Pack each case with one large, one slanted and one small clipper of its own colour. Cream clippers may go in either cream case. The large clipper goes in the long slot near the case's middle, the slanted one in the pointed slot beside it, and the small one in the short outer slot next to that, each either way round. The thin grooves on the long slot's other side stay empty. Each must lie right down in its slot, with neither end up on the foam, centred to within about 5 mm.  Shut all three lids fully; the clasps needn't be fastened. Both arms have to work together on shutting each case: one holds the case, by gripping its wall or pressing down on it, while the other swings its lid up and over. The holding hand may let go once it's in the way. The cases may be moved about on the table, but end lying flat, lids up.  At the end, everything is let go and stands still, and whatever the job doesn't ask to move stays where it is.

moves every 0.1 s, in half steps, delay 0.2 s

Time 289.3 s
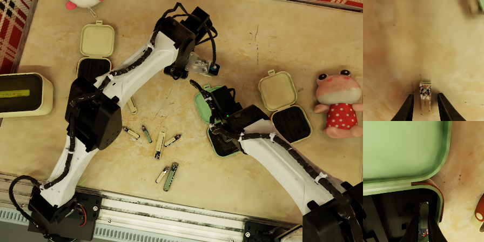C580 R543685275524597508590474535011 L500687328503599513472513405031

hold
hold
hold
L500498500500500500476
L502498500500500500476
L502498502500500500489
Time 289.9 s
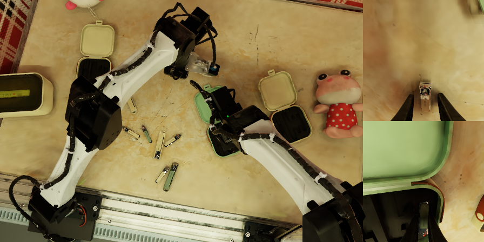C580 R543685275524597508590474535011 L500687328503599513472513405024

hold
L503498504
L503498504
L503498504
L503500504
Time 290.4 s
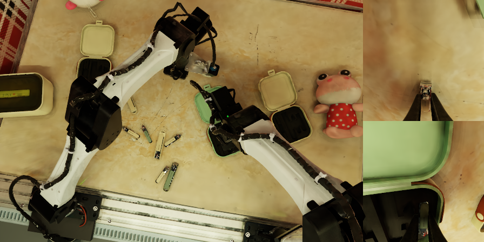C580 R543685275524597508590474535011 L499687327502599512472512405011

hold
hold
L500506500
L498506498
L498506498
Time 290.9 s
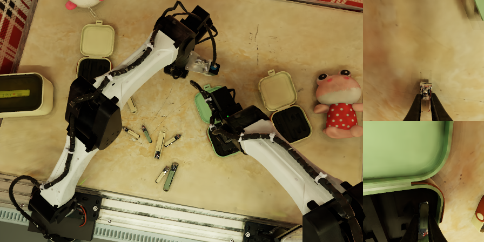C580 R543685275524597508590474535011 L500686328503599513472513405011

L500506498
L500506498
L500506498500500502518
L498506498500500502518
L498506500500500502513
L496506501
L496506501
L498506500
